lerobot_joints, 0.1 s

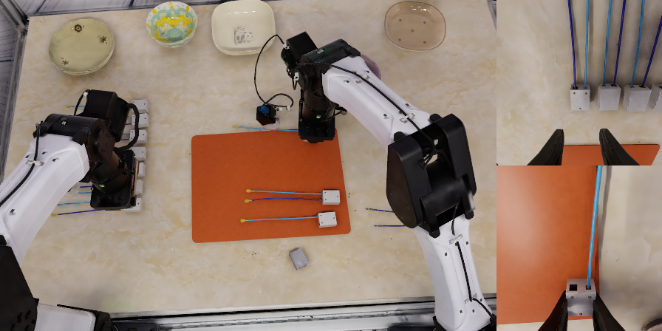R joints 28 139 117 -70 0 -59, 410 -89 19, -1 -2 -100, 100 -5 -1, 24. L joints -7 91 60 -61 0 -100, 258 269 72, -1 -1 -100, 100 3 -1, 33. Camera 6 12 853, 37 4 -93, 1 -100 -4
{"right_j1.pos": 28.2, "right_j2.pos": 138.7, "right_j3.pos": 116.5, "right_j4.pos": -70.3, "right_j5.pos": 0.2, "right_j6.pos": -59.4, "right_grip.pos": 25, "left_j1.pos": -7.3, "left_j2.pos": 90.8, "left_j3.pos": 60.0, "left_j4.pos": -61.3, "left_j5.pos": 0.2, "left_j6.pos": -100.2, "left_grip.pos": 35}

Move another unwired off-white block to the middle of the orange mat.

{"right_j1.pos": 28.2, "right_j2.pos": 137.6, "right_j3.pos": 119.7, "right_j4.pos": -74.5, "right_j5.pos": 0.0, "right_j6.pos": -59.4, "right_grip.pos": 0, "left_j1.pos": -7.3, "left_j2.pos": 90.8, "left_j3.pos": 60.0, "left_j4.pos": -61.3, "left_j5.pos": 0.2, "left_j6.pos": -100.2, "left_grip.pos": 34}
